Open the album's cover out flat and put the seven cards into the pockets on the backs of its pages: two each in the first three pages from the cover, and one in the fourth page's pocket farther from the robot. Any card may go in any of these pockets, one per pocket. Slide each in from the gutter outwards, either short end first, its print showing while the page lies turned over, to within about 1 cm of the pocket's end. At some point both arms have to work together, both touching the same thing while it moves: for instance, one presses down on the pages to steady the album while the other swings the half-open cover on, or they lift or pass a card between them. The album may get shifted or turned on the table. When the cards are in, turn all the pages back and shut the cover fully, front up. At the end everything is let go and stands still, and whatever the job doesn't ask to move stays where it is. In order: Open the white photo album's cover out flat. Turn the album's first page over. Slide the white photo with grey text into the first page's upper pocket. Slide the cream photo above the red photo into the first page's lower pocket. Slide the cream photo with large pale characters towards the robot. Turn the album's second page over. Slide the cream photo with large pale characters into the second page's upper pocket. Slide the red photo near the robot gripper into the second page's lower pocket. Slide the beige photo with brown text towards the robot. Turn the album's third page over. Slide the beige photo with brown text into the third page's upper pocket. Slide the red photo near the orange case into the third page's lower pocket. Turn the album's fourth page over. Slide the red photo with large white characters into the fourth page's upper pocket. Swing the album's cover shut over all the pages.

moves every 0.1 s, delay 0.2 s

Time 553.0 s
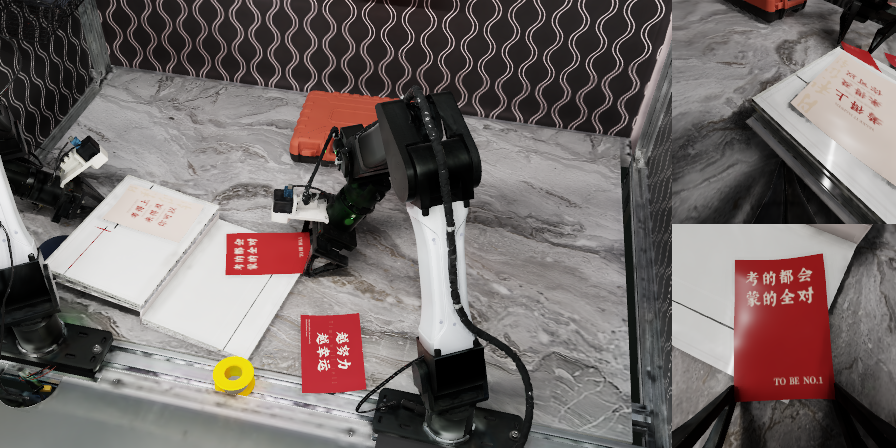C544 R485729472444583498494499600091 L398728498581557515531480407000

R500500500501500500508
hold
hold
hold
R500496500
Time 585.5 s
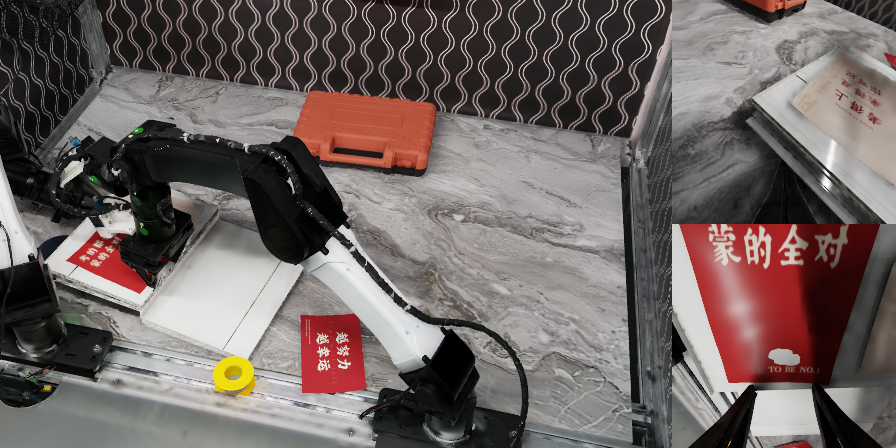C544 R430718452494600503540500591056 L398728498581557515531480407000

R499496499
R499496499
R499496500
R499496500
R499496500
R499496500
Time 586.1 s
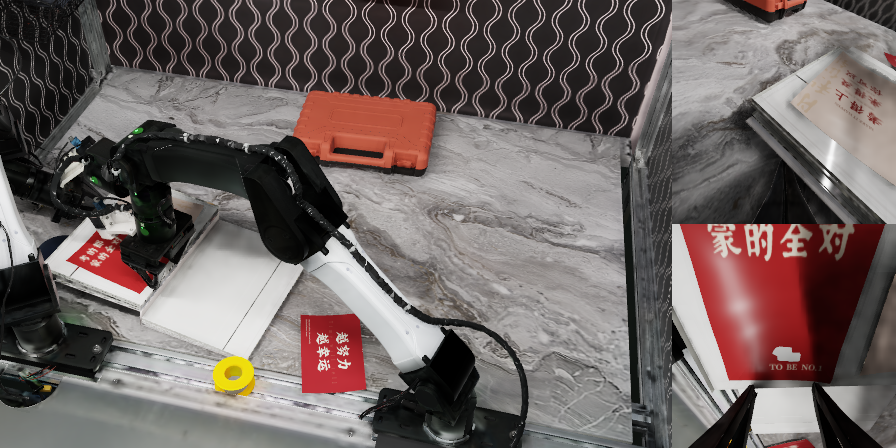C544 R430718451494600502540501591056 L398728498581557515531480407000

R499496501
R499496501
R499496501
R499497501
R499497501
R499497501
R499497501
R499497501
R499497500
R499497500
R499497500
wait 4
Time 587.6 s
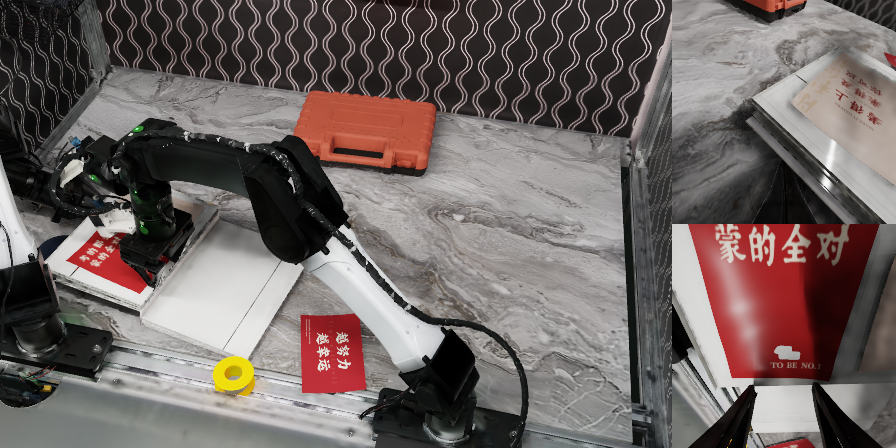C544 R429717451493600502540501592056 L398728498581557515531480407000

R500501500
R500502500
R500503500
R500504501
R500505501
R500506500
R500507500
R501508500
R502509500
R502510499
R502510499
R502510499
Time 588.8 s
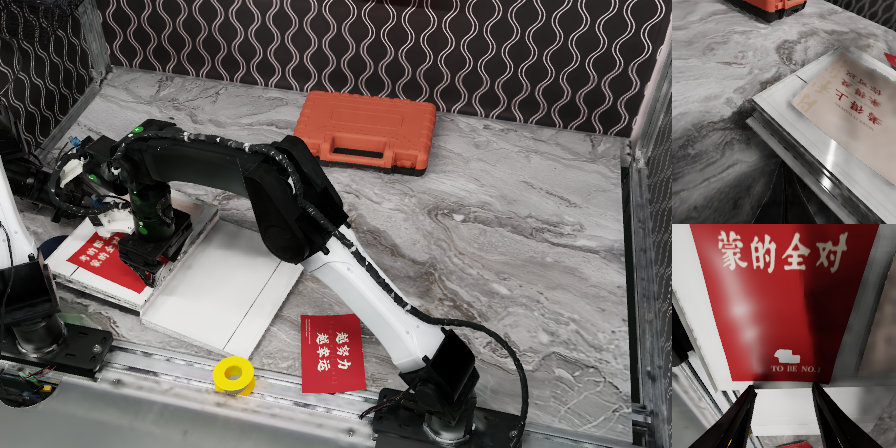C544 R429717451492600503540500592056 L398728498581557515531480407000

R503510499
R503509499
R503509499
R503508499
R503508499
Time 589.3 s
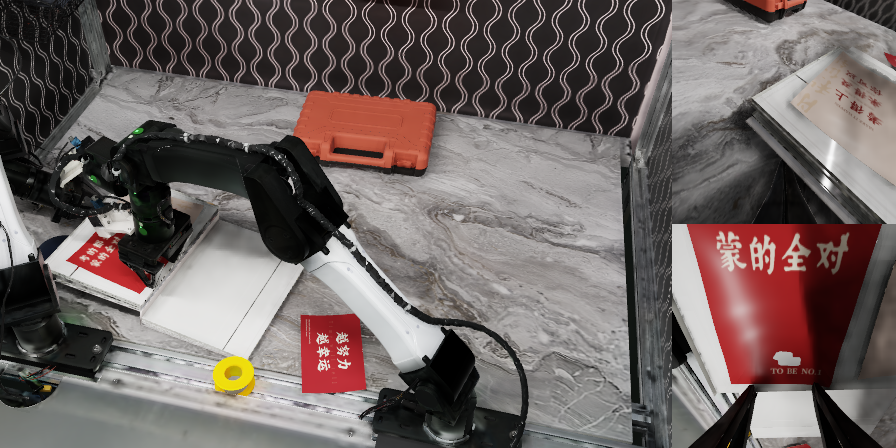C544 R429718452492600503540500592056 L398728498581557515531480407000

R503508499
R503508499
R500500500500500500500
hold
hold
hold
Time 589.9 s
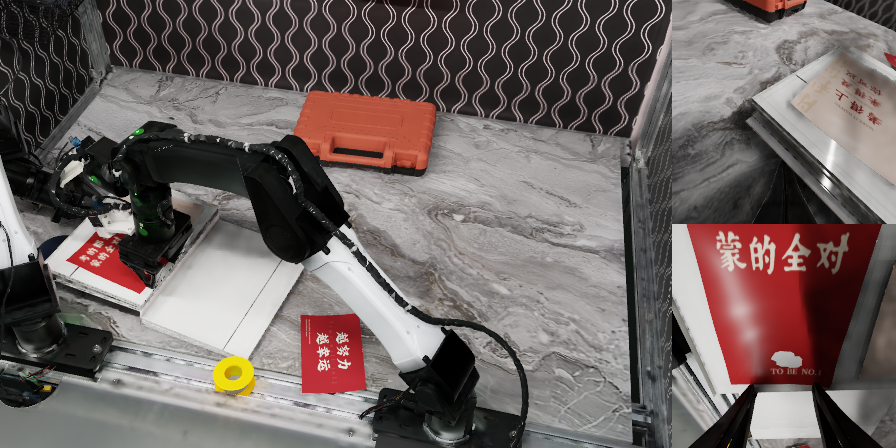C544 R429718452491600503540500592056 L398728498581557515531480407000

R501500500
R502500499
R503500499499500499500
R503501498
R504501498499500498500
R505501498499500497500
R505501498
R505501498
R505501498
R505501498
R505501498
R504501498
R502503499
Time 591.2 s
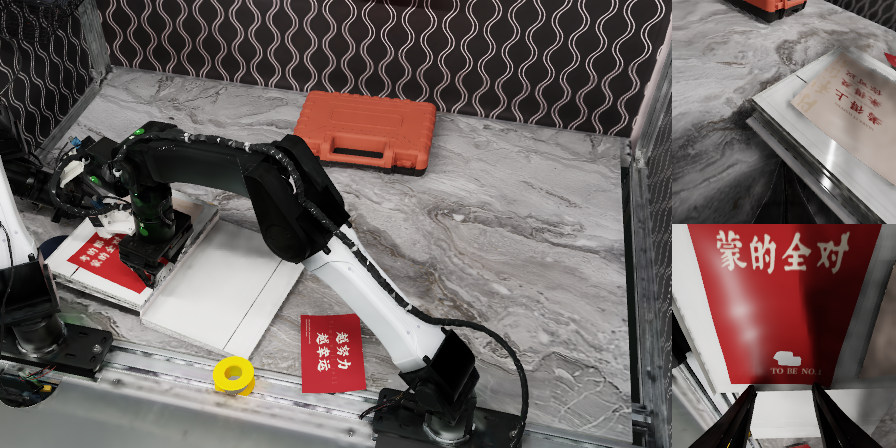C544 R429718451492600503540500592056 L398728498581557515531480407000

R498504501
R500500500500500500500
hold
hold
R498500501
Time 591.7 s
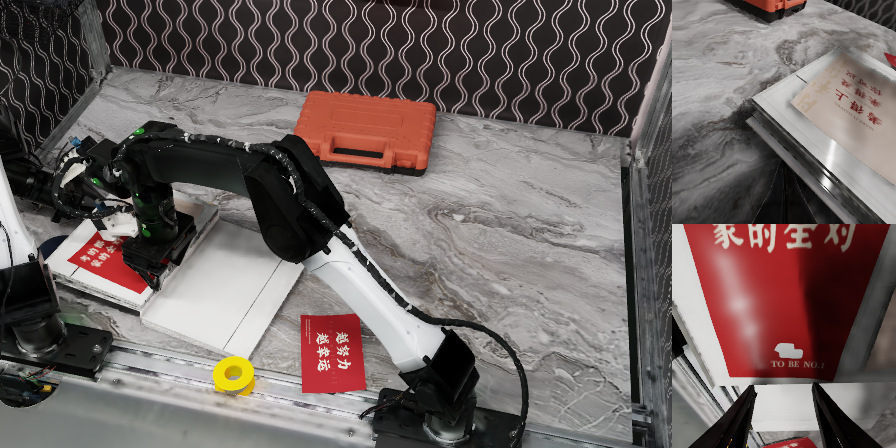C544 R431718450495600501540501591056 L398728498581557515531480407000

R497500502
R497500502
R497500502
R497500502
R497500502
R498500501
hold
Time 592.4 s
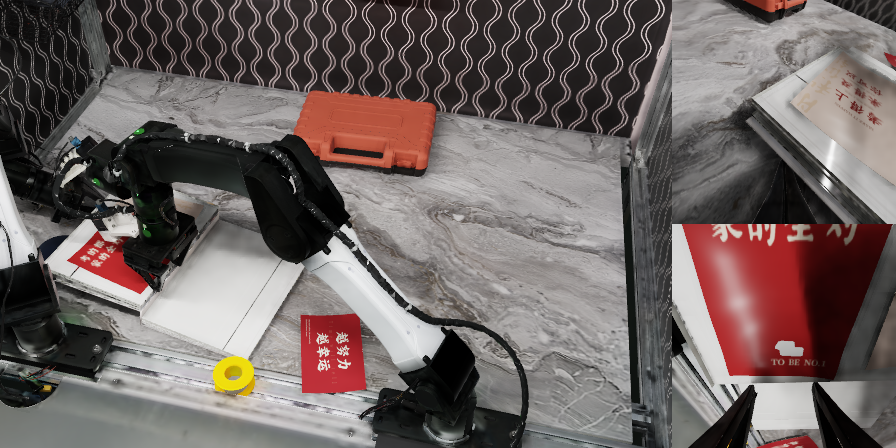C544 R431718450495600501540501591056 L398728498581557515531480407000

hold
hold
hold
hold
hold
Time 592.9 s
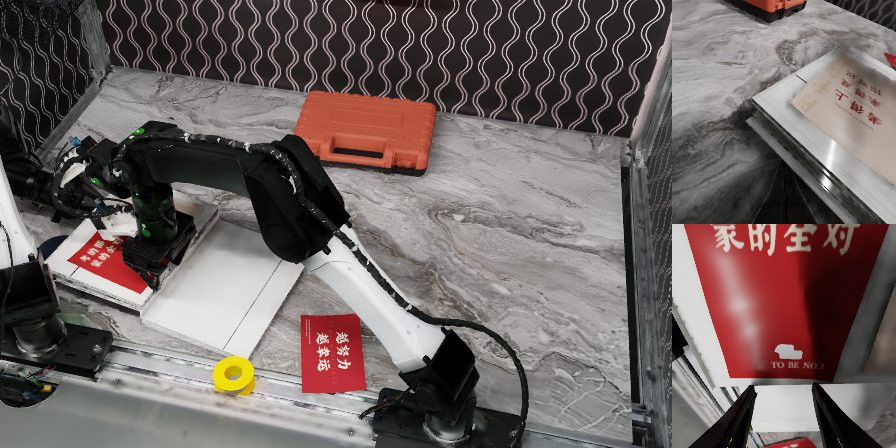C544 R430718450494600502540501592056 L398728498581557515531480407000

R500502500
R500504500
R499505500
R499507500
R500508500
R501510500
R501512499
R501512499
R501510499
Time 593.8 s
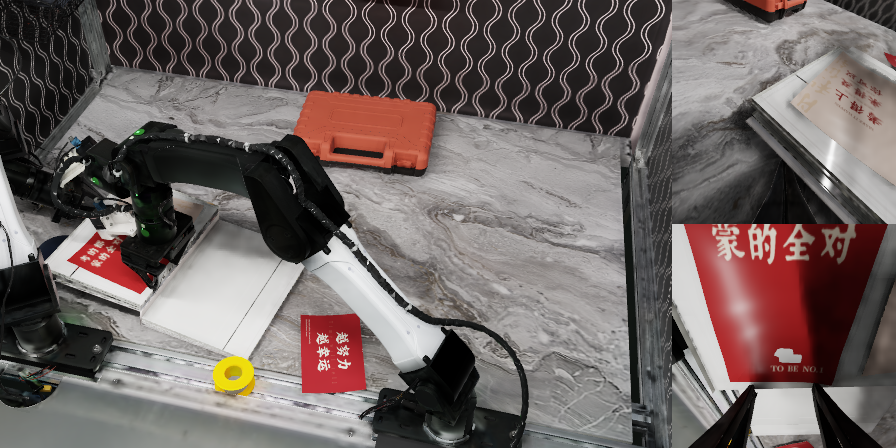C544 R430719451494600502540501592056 L398728498581557515531480407000

R501511499
R501513499
R500512500
R500512500
R500513500
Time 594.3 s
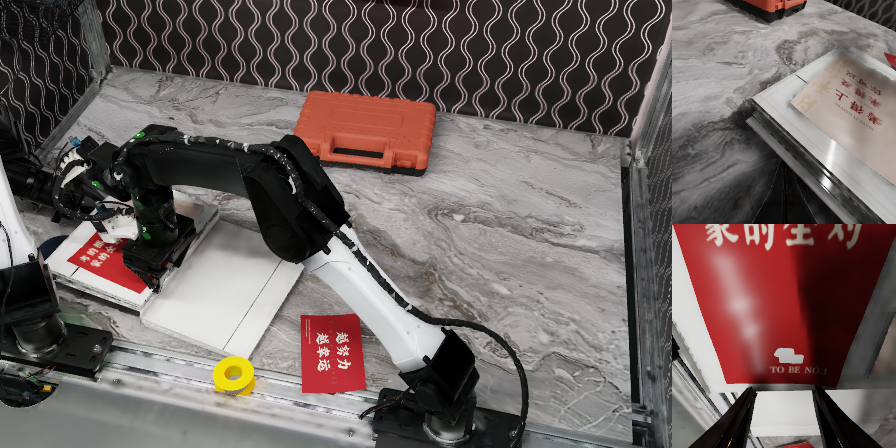C544 R430720450494600502540501592056 L398728498581557515531480407000

R500514500
R500500500
R500500500
hold
hold
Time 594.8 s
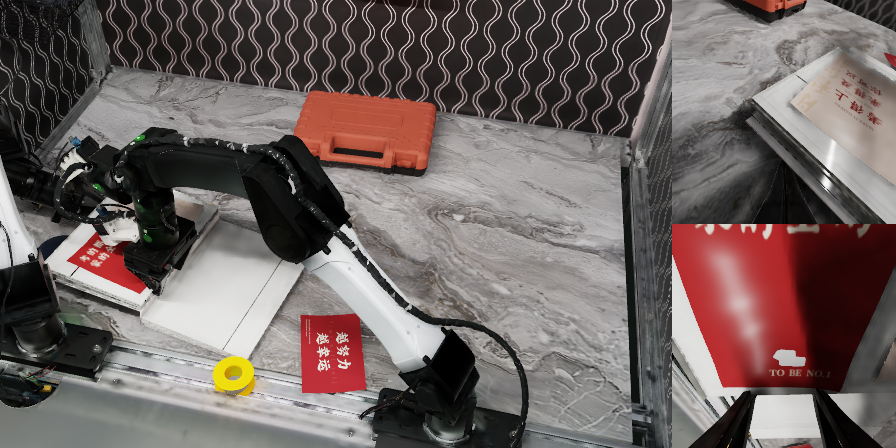C544 R431720450495600502540501592056 L398728498581557515531480407000

hold
hold
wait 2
R499502500
R500503500
R500503500
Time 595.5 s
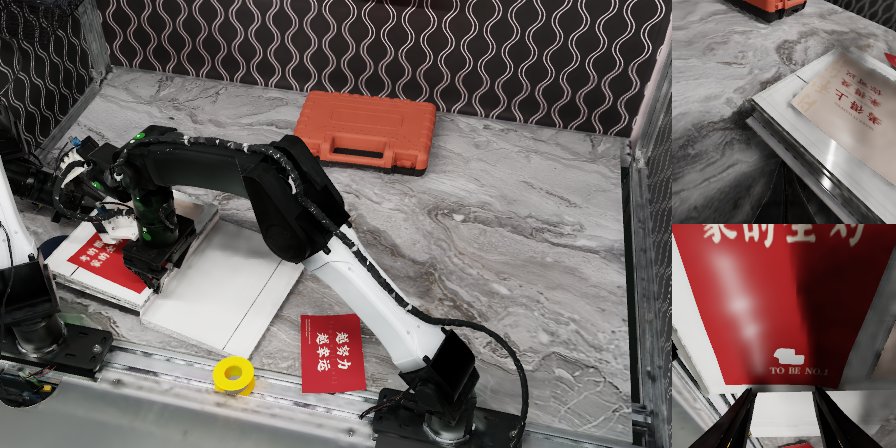C544 R430720450494600502540501592056 L398728498581557515531480407000

R500503500
R500503500
R500502500
R499501501
hold
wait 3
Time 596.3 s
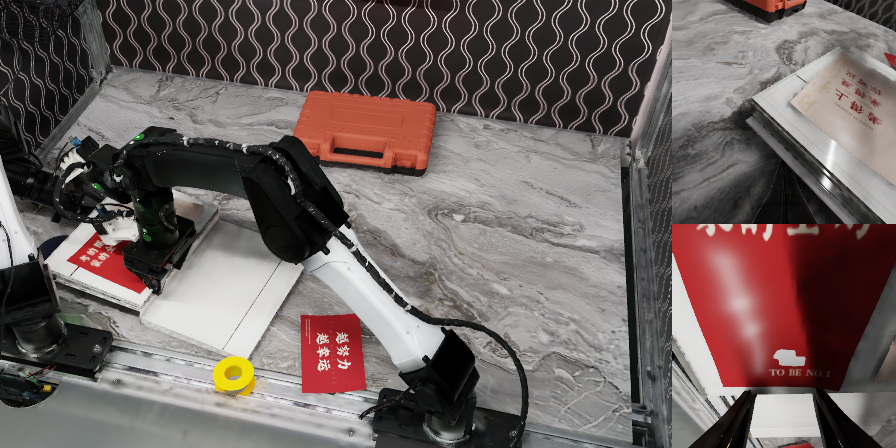C544 R431721450495600501540501592056 L398728498581557515531480407000

hold
R500496500501500501495
R500492500500500501495
R501489500500500501495
R501485501500499501495
R502487505501496501495
R504490509501492501495
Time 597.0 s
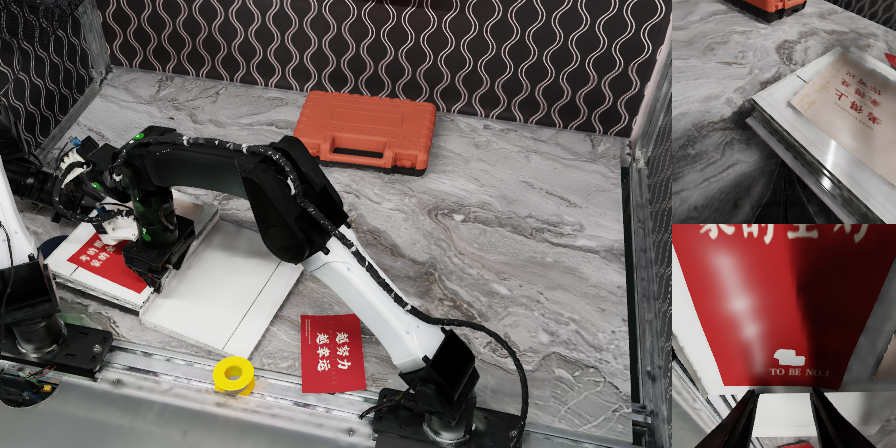C544 R430719451495600502540501592049 L398728498581557515531480407000

R507495512501489501495
R508497513501488501500
R508497515501488501500
R507497513500489501500
R506497510500489501500
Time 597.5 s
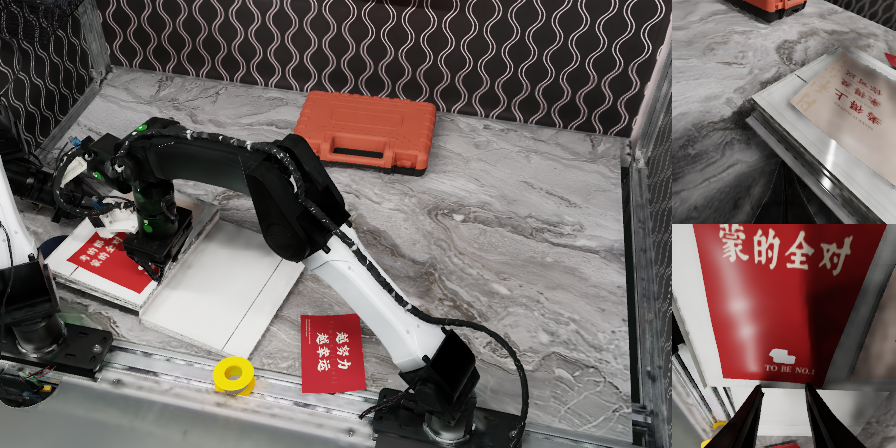C544 R430718454492600503531499595043 L398728498581557515531480407000

R504497508499490501500
R505499507499490501500
R505499508499490501500
R506500505499493500500
R504500503498495500500
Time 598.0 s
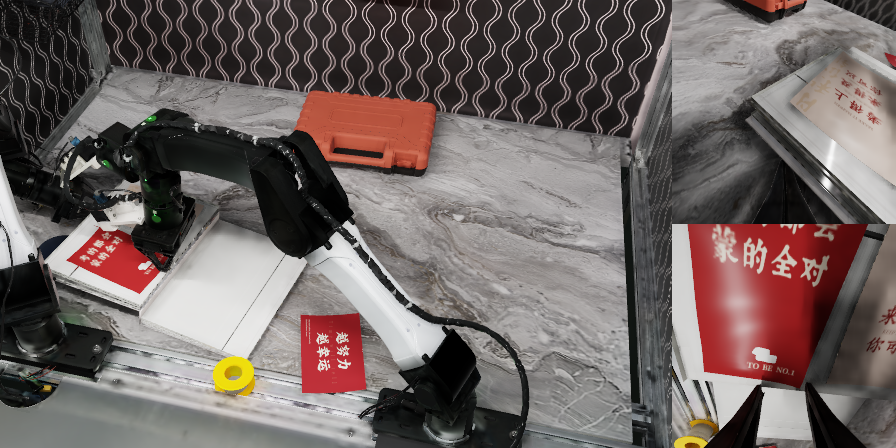C544 R431717458490599504520498598043 L398728498581557515531480407000

R503500500498497500500
R503500499
R504501498
R504501498
R505500499
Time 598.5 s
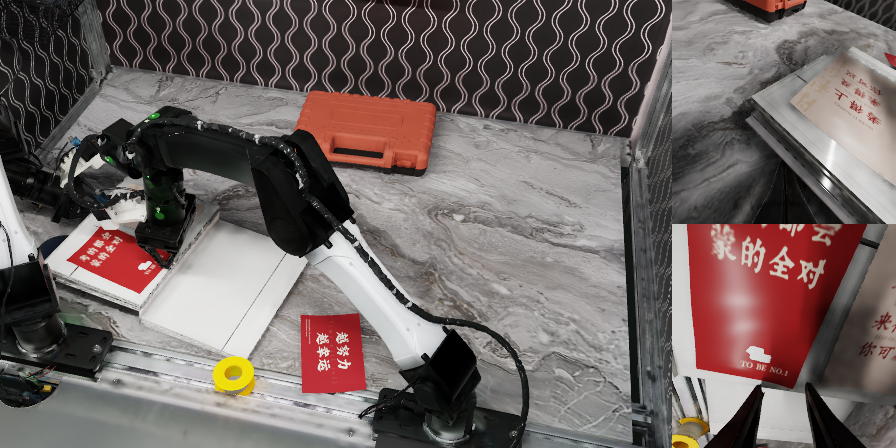C544 R431717460489599504516498599043 L398728498581557515531480407000

R505501499
R504501498
R502501498
R501500497
R501500498
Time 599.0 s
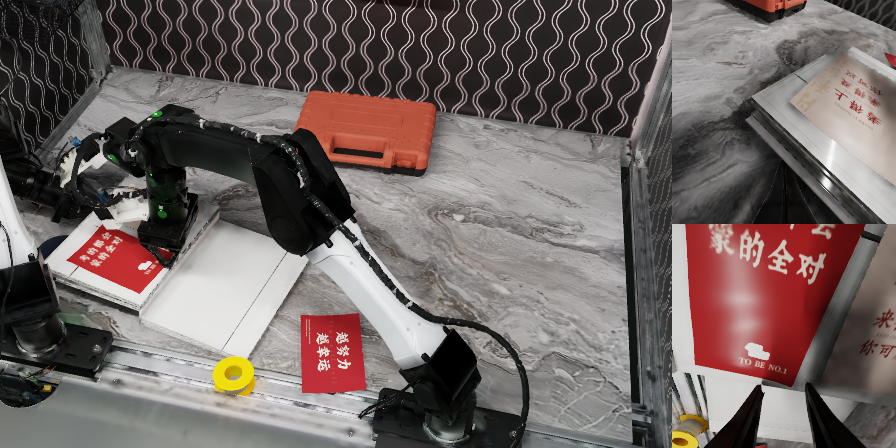C544 R432717460489599502516499599042 L398728498581557515531480407000

hold
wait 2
R501501499
R502503499
R501504500
R498502502
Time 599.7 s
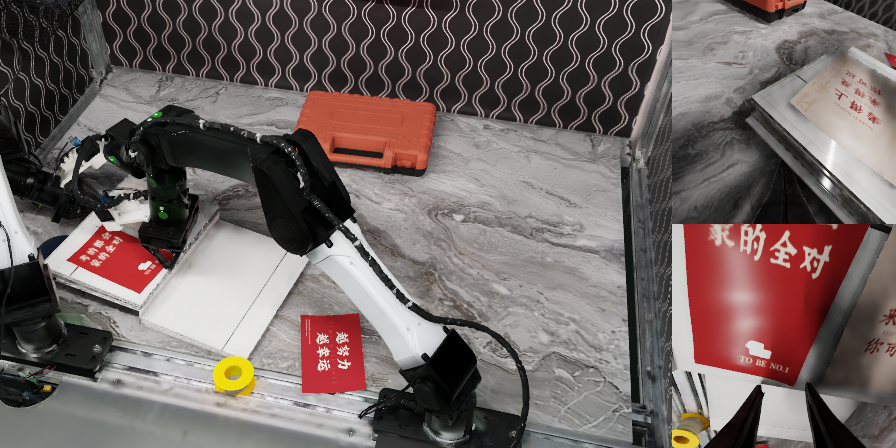C544 R433718459491600501516501599042 L398728498581557515531480407000

R498502502
R498502502
R498501502
R498501501
R498500501
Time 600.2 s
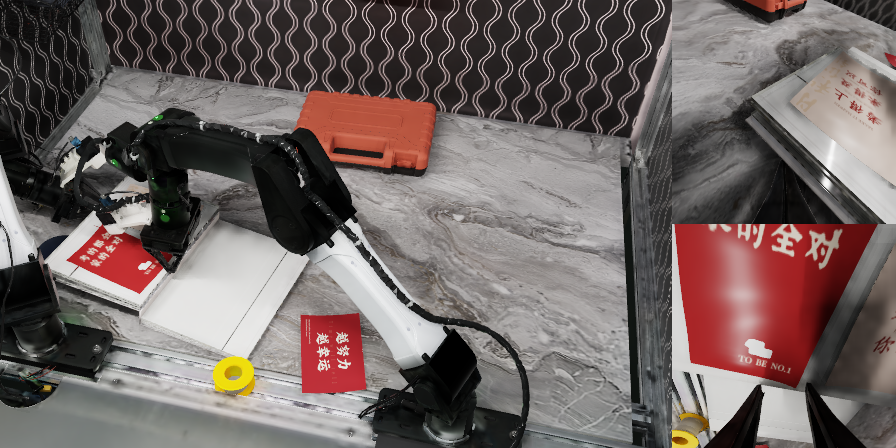C544 R433718459491600501516500599042 L398728498581557515531480407000

R498500501
R498499502
R498499502
R498499502
R498498502
R498498502
R498498502
R500500500500500500500
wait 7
R499500500500501500500
R498500501500503500500
R497499502501504500500
R496499502501505500500
R496501503501506500500
R495503504501506500500
R495505504501507499500
R495507504502507499500
R495507503502508499500
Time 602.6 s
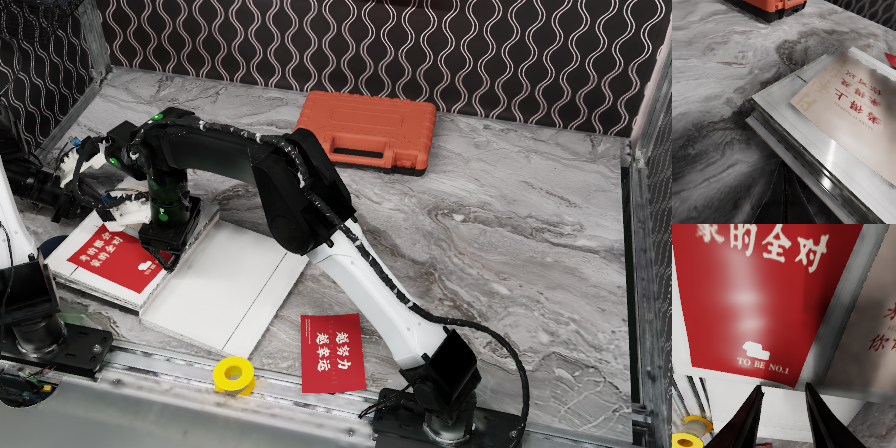C544 R432718459490599502521501598042 L398728498581557515531480407000

R496507503502508498500
R495509502501508498500
R494509502501508498500
R495509502501508498500
R495509501501509498500
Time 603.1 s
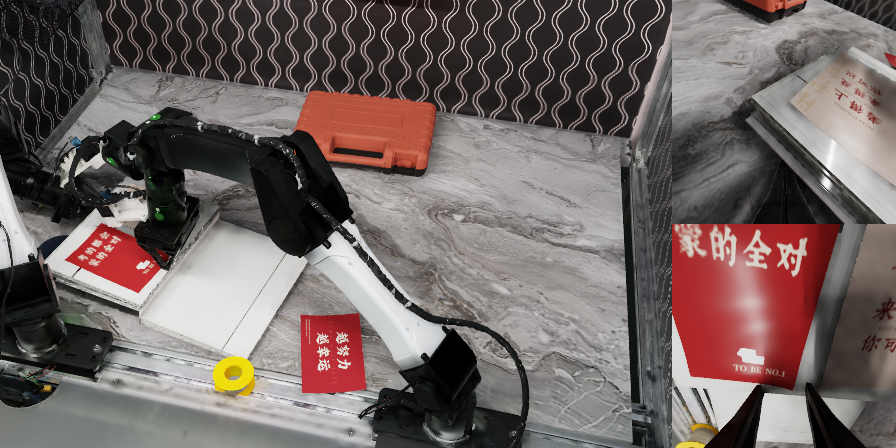C544 R431718460490599503529500596042 L398728498581557515531480407000

R496509501501509498500
R496510501501509498500
R496510500501506498500
R497511500501504498500
R497511500501502498500
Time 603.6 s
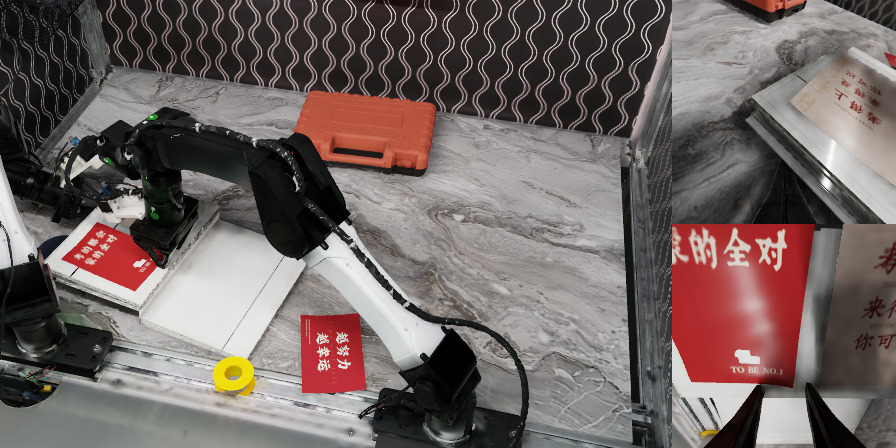C544 R430718461490599504537500593042 L398728498581557515531480407000

R497511500501502497500
R498511499501501497500
R498511499501501497500
R500500500500500500500
hold
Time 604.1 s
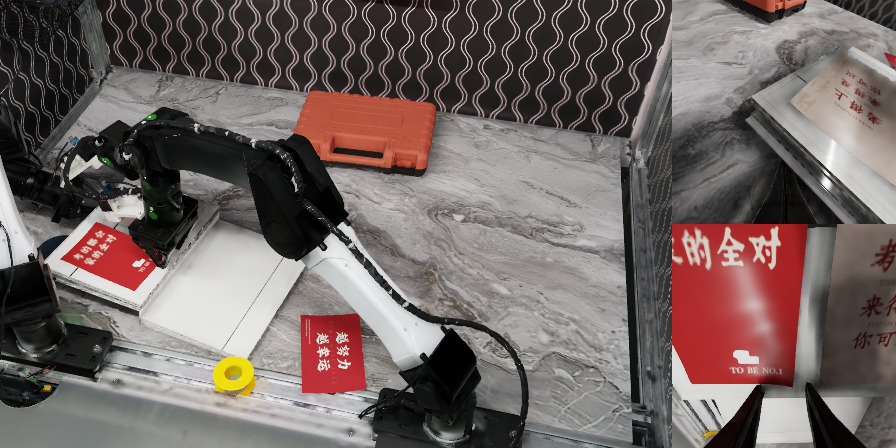C544 R430718461491599505539499592042 L398728498581557515531480407000

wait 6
R500498500
R500495500
R501489500501500501500
R500483500502500504500
R502471500503500508500
R504458499504500511500
R507444500505500513500
R506432501506500515500
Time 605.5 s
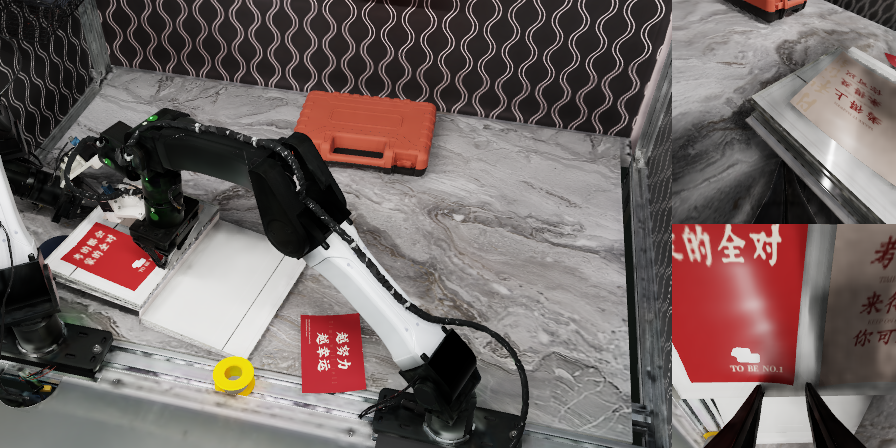C544 R432717459490599504539500592042 L398728498581557515531480407000

R518447503506500515500
R531468502505500513500
R539488500504499511500
R536495503506499512500
R529494505508498514500
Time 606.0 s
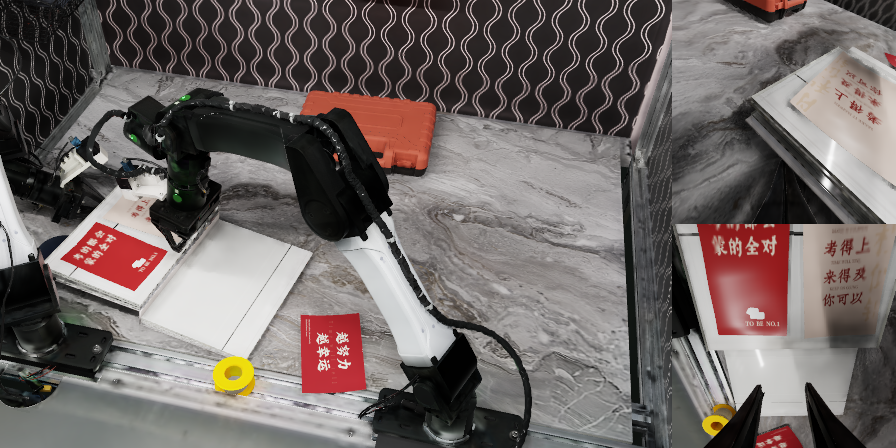C544 R444707457482598507540501591042 L398728498581557515531480407000

R527490506509498516500
R512484508508498514500
R514485509508498514500
R517489507508497514500
R530495501507497514500
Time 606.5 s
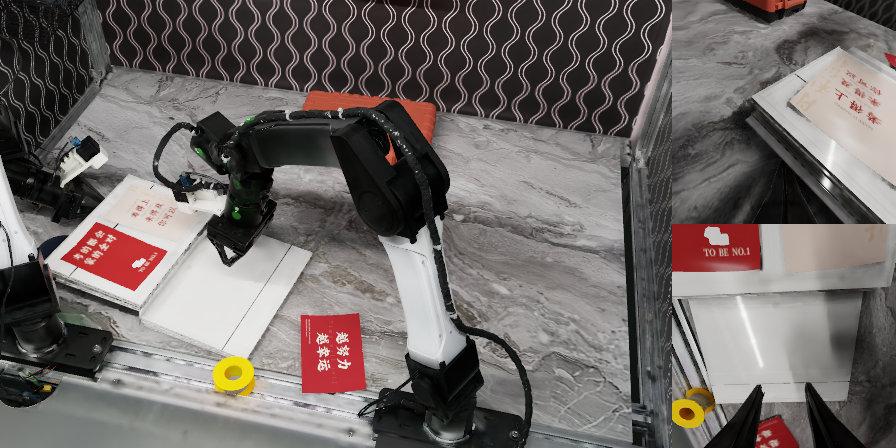C544 R458711457474596511542501591042 L398728498581557515531480407000

R520490504507498512500
R517488507509497513500
R518489507509497514500
R528495501508497514500
R520491504507498511500
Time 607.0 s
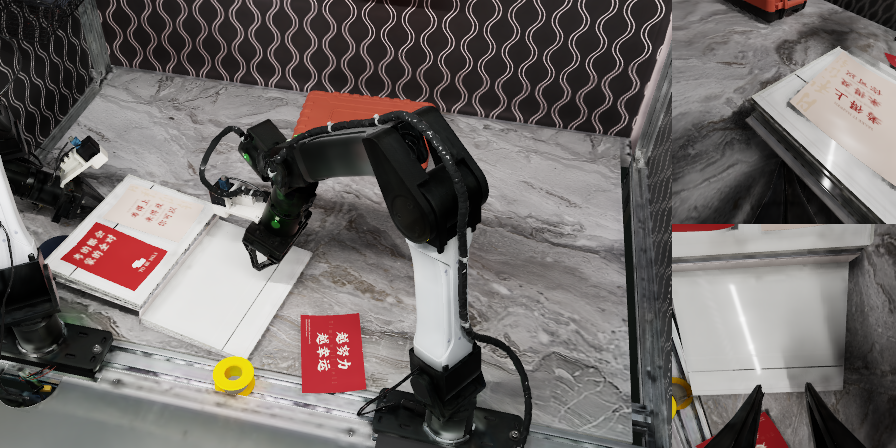C544 R471716455466593513541502591042 L398728498581557515531480407000

R517493506508497512500
R517496506509496512500
R523501501508496512500
R517504503508496510500
R504504506508495509500
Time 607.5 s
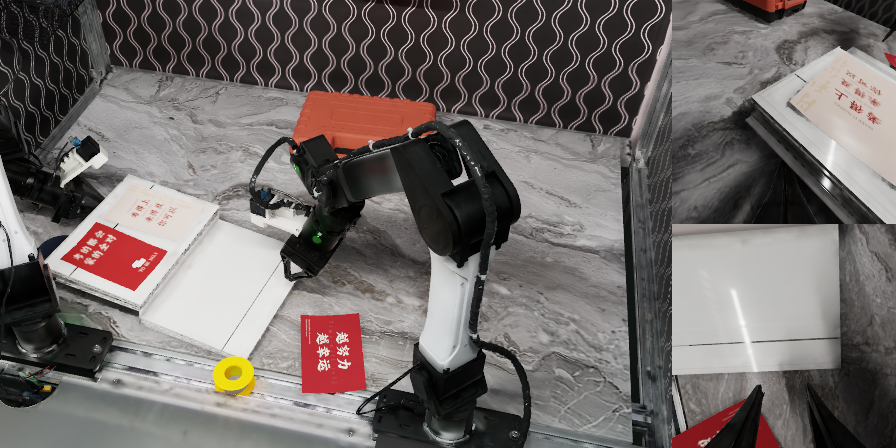C544 R485721454460590516544504590042 L398728498581557515531480407000

R496505507508495508500
R494502507507496507500
R493504506505497506500
R493503506504498505500
R493503506503498504500
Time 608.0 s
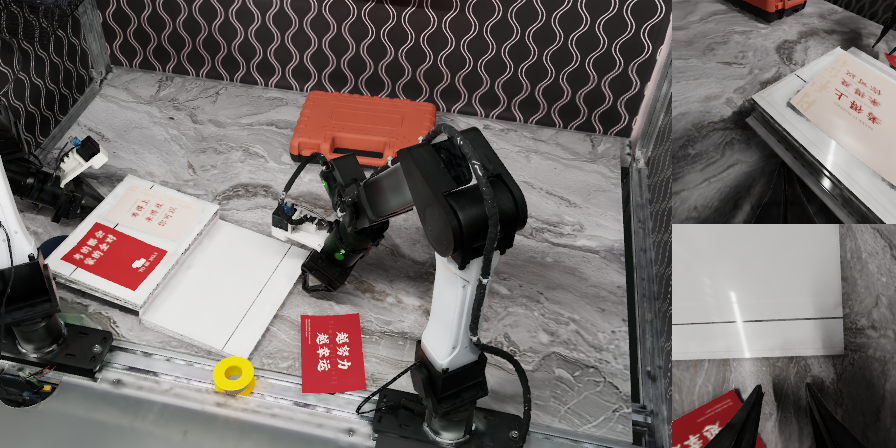C544 R488726455455587519541502591042 L398728498581557515531480407000

R493503505503498504500
R492502505503498504500
R490501504503499504500
R489500505502499504500
R491498504502499503500
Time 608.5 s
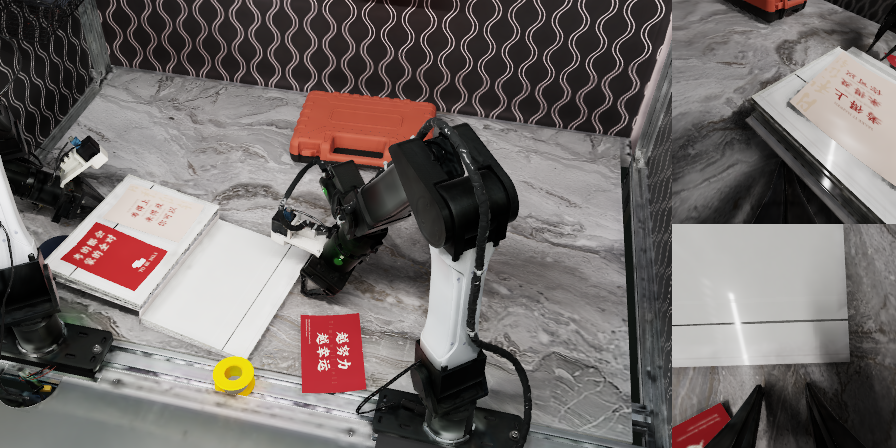C544 R487730456454587520541501591042 L398728498581557515531480407000

R492496503502499503500
R493495502501499503500
R494495502
R495495502
R495495502
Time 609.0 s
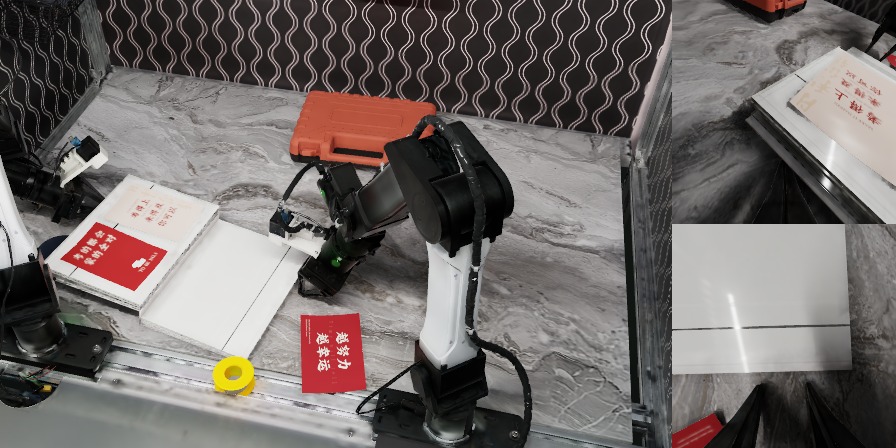C544 R486730457453586520540501592042 L398728498581557515531480407000

R495495502
R495495502
R496496502
R497496502
R498497503
R499497502
R499498502
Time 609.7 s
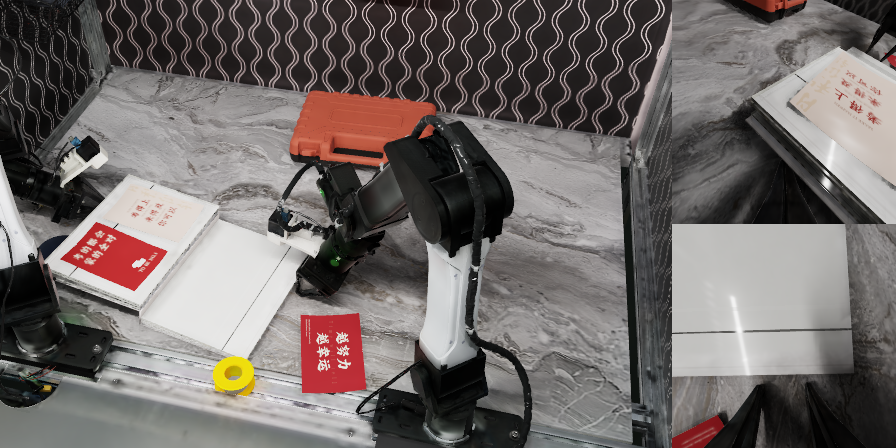C544 R485730457451585520540502592042 L398728498581557515531480407000

hold
hold
R499499501500500500460
R498498502500500500460
R498499502500500500479
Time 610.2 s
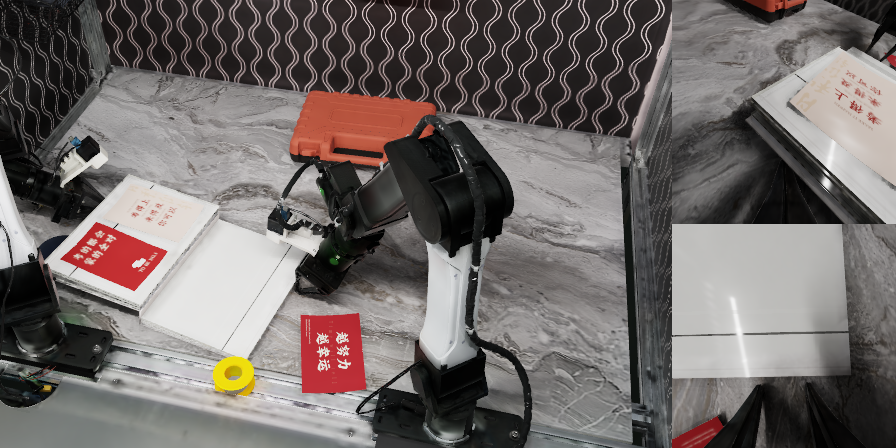C544 R485729457451585520540501592021 L398728498581557515531480407000

hold
R501502498
R502503498
R502503498
R502503498
R502502498
R501502498
R501502498
R501502498
R501501499
hold
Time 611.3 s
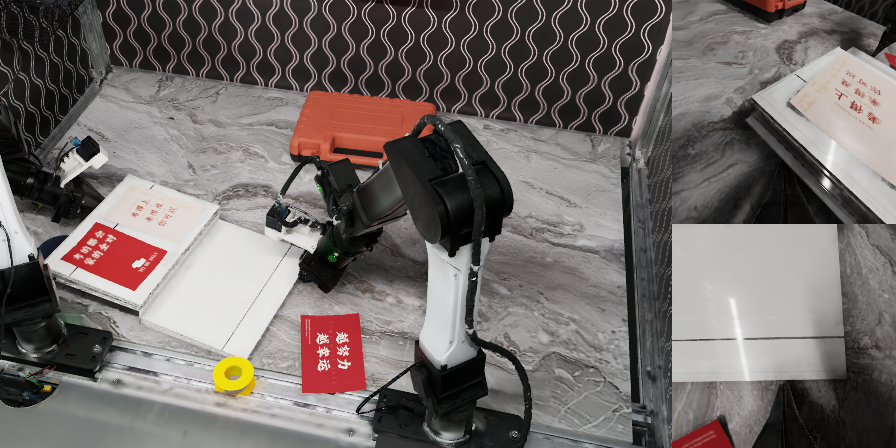C544 R484729458451585520540501592000 L398728498581557515531480407000

hold
R501502500
R501503500
R501504500
R501504500
R500504501
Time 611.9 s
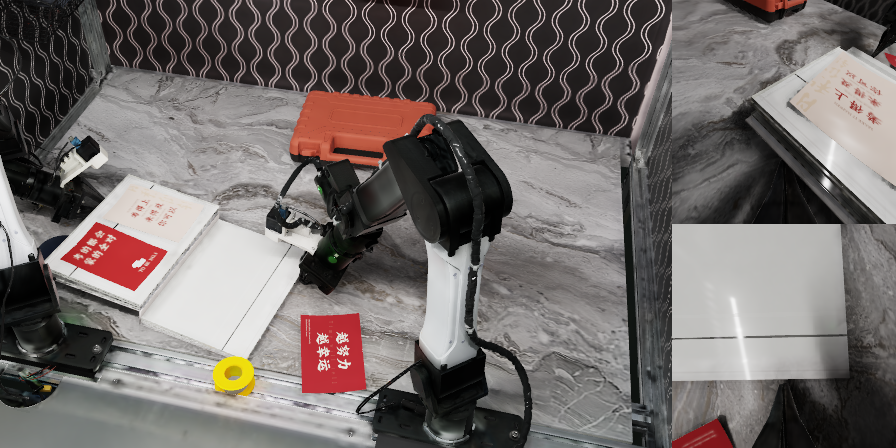C544 R484729457451585520540502592000 L398728498581557515531480407000

R501504501
R501505500
R501505500
R502506499
R502506499
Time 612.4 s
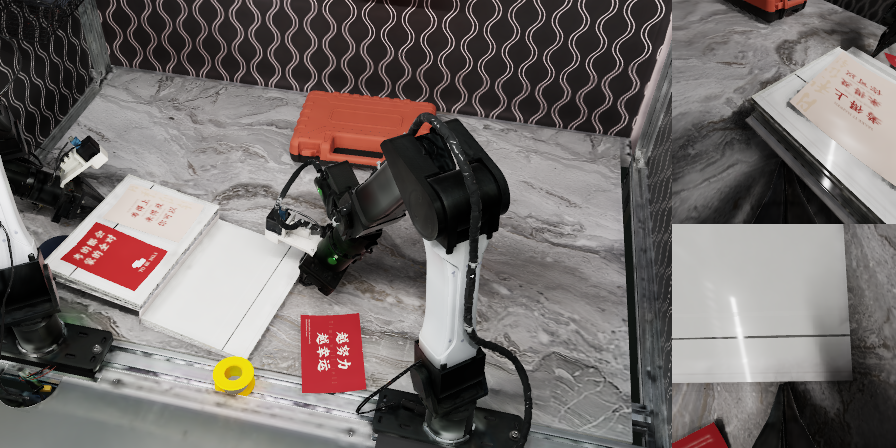C544 R484730458451585520540502592000 L398728498581557515531480407000

R503507498
R503509497
R504509496
R504509495
R500500500500500500500
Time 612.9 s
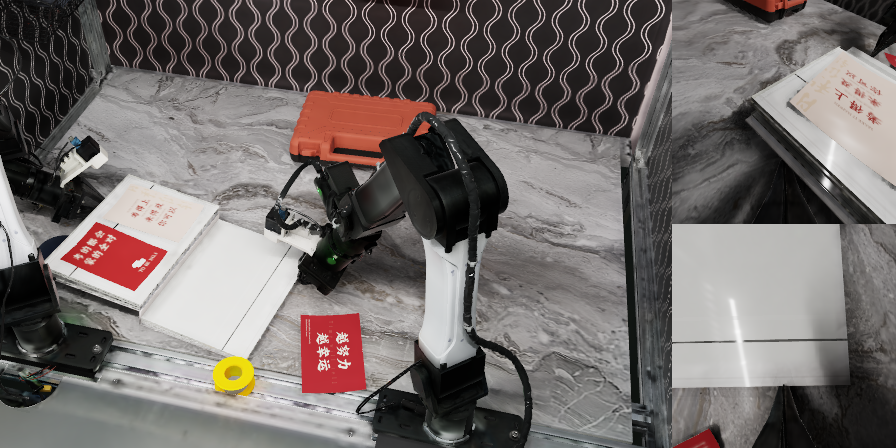C544 R483730459450584521540500592000 L398728498581557515531480407000

hold
R501499500
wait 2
R502499499
R502498498
R503498497
R503498496499500499500
R504498496
R504498495
R503498496
R502498497499500499500
R499498498
R497498499
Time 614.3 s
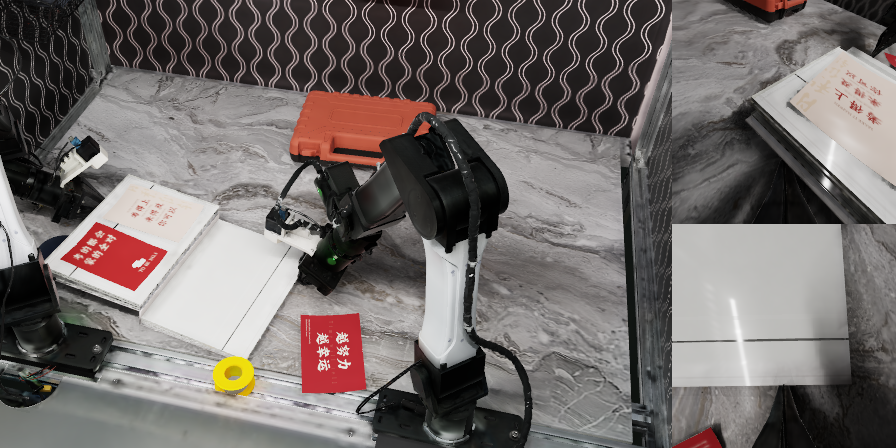C544 R483730458450584520539501592000 L398728498581557515531480407000

R496498501
R495497502
R496495504
R497494504
R497492504
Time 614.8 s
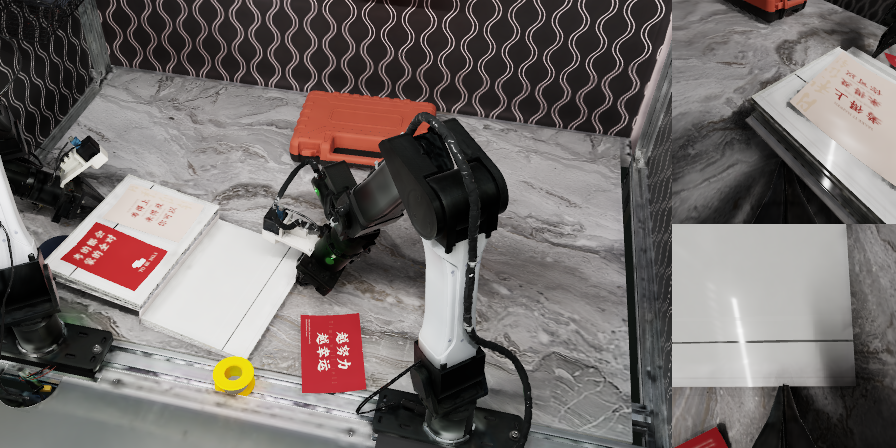C544 R483730457451585519539503592000 L398728498581557515531480407000

R497490505503501502500
R496488505505501507500
R496485505508501512500
R495483505511500519500
R494480506513500524500
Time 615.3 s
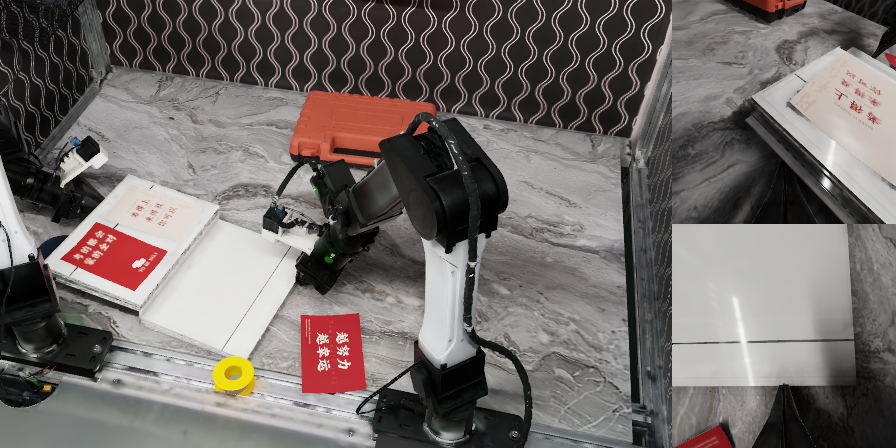C544 R482730457449584519539504592000 L398728498581557515531480407000

R493479508515500526500
R491477510516500528500
R490473511518499529500
R490470512518499530500
R490466511517499527500
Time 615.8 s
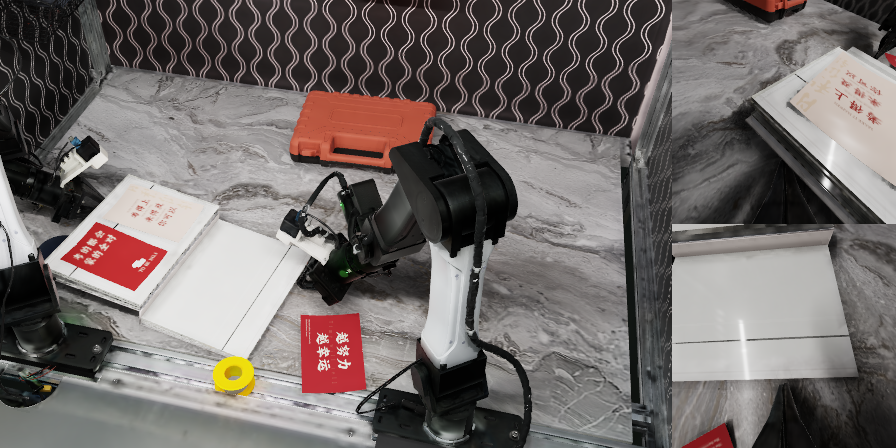C544 R483728456430566528541505591000 L398728498581557515531480407000

R489461509515499524500
R487451511513499516500
R487448510509499508500
R484443511504500499500
R479440512500500493500
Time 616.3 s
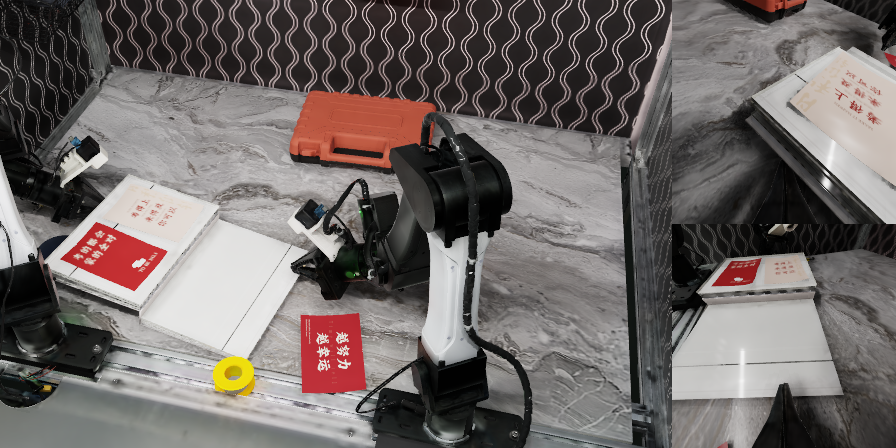C544 R480718458417545534540504592000 L398728498581557515531480407000

R474448512495501488500
R474461510490503485500
R475476509488505485500
R476482510489505486500
R482492510491506488500
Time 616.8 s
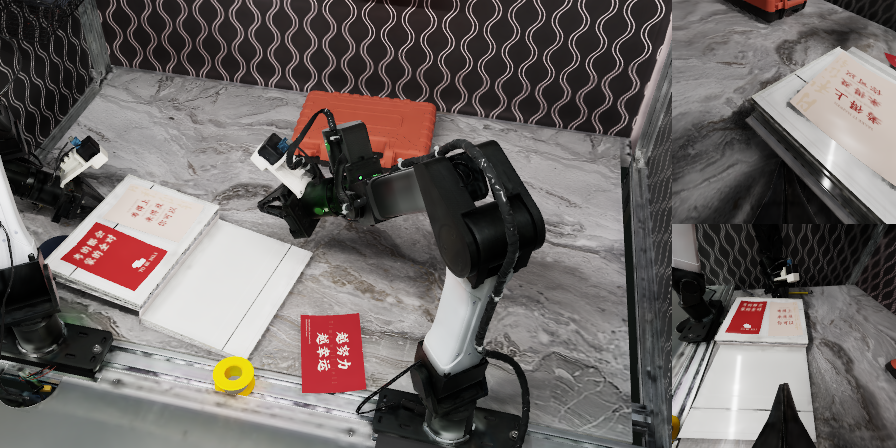C544 R466691465418548532535498593000 L398728498581557515531480407000

R487497509493505490500
R496502505495505493500
R500502504498504496500
R502501504499504498500
R501499505501503499500
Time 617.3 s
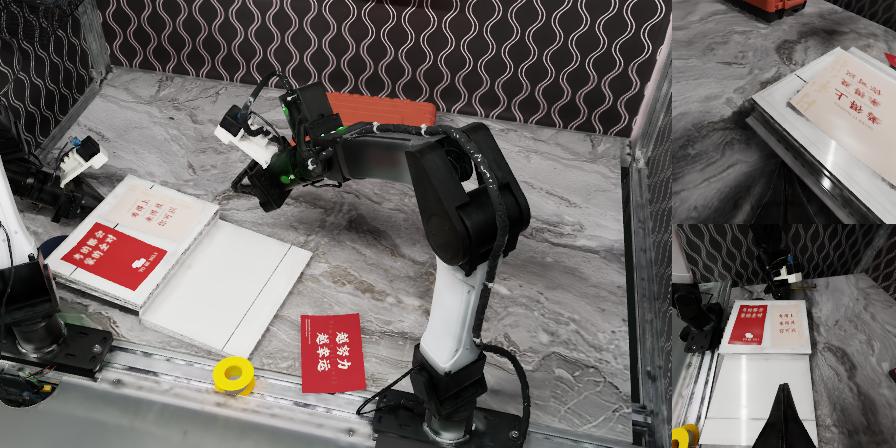C544 R460688467424559529537502593000 L398728498581557515531480407000

R500498505502502499500
R499497506502502500500
R499496505
R499496504
R499496503
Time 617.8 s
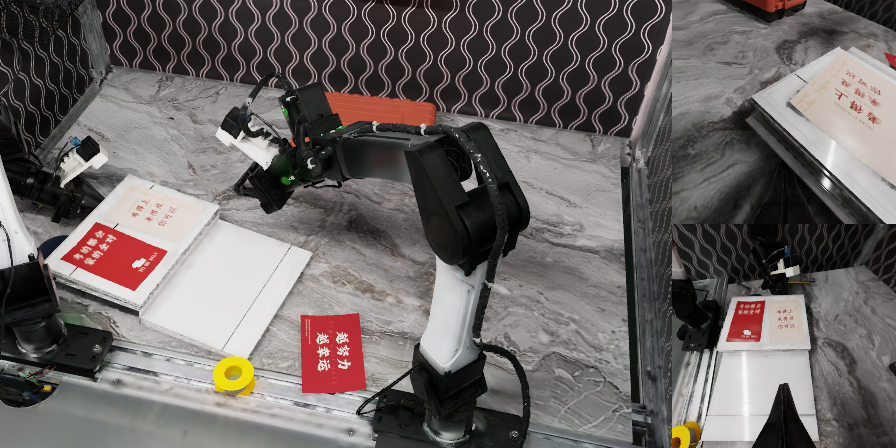C544 R460688468426560530539503592000 L398728498581557515531480407000

R499497502
R498497501
R499497501
R499498501
hold
